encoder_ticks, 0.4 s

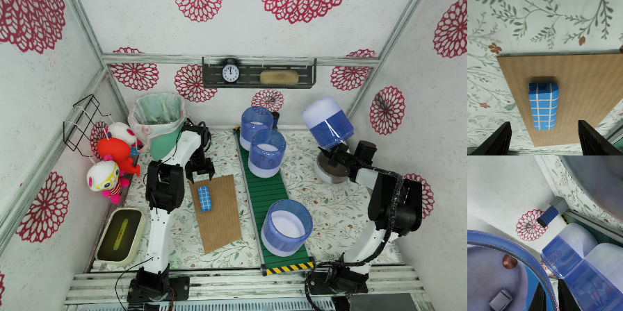R joints -19 109 62 20 -47 112, 500 -350 168, 83 48 -28, -51 45 -73, 11. L joints -15 136 122 -87 6 -26, 396 179 83, -20 -5 -98, 19 -98 1, 69. Camera -113 80 888, 62 -4 -78, -4 -100 2
1827,3285,2752,2280,1518,3326,11,1873,3594,3433,1058,2113,1751,69

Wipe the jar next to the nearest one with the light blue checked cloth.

1828,3284,2771,2189,1547,3281,0,1873,3594,3433,1058,2113,1751,69
